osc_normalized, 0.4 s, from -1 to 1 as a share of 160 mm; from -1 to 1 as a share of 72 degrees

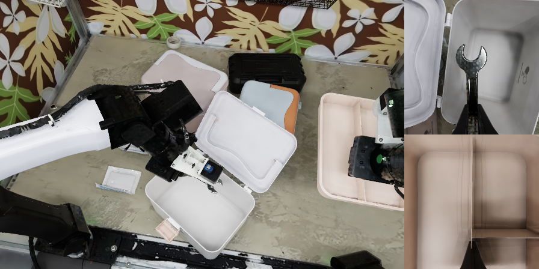R 184 -262 279, 50 2 -87, -3 -100 -4, 2. L 158 58 178, 5 -38 -92, -91 36 -20, 13. Camera -104 -12 755, 52 8 -85, 16 -99 0

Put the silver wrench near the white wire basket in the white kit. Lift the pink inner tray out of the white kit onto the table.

[0.173, -0.148, -0.545, -0.015, 0.067, -0.114, 1.00, -0.042, -0.091, -0.337, -0.001, -0.015, -0.057, 1.00]
